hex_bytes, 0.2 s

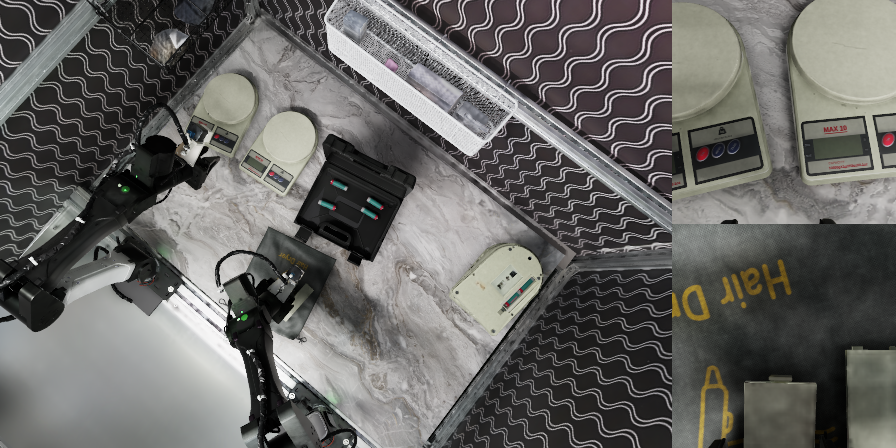R -136 1069 -36, 29 90 33, 75 0 -66, 38. L -309 944 291, 44 71 55, 78 0 -63, 35. Camera 1096, 0 99 13, 100 0 0

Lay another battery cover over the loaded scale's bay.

7FE802806800800800A4D8008008008008008009F6
